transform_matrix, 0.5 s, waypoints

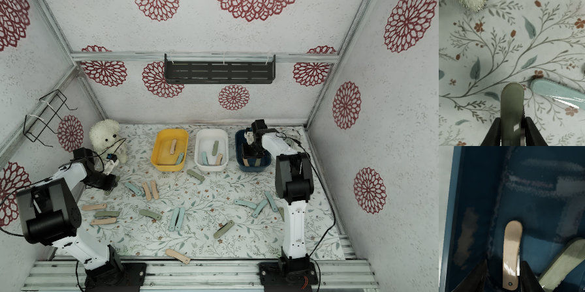R 492 -198 54, 29 25 -92, 17 -96 -21, 38. L 340 410 52, 31 -8 -95, -26 -96 0, 24. Camera -125 -53 879, 64 -1 -77, -1 -100 1
right matrix: 0.943 0.170 0.287 0.492 0.096 -0.963 0.253 -0.198 0.319 -0.211 -0.924 0.054; gripper: 0.038
left matrix: 0.912 -0.263 0.315 0.340 -0.250 -0.965 -0.082 0.410 0.325 -0.003 -0.946 0.052; gripper: 0.024

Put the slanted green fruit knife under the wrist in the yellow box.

right matrix: 0.851 0.463 0.250 0.425 0.390 -0.874 0.292 -0.193 0.353 -0.151 -0.923 0.113; gripper: 0.050
left matrix: 0.945 -0.065 0.320 0.365 -0.084 -0.995 0.047 0.346 0.315 -0.071 -0.946 0.110; gripper: 0.000
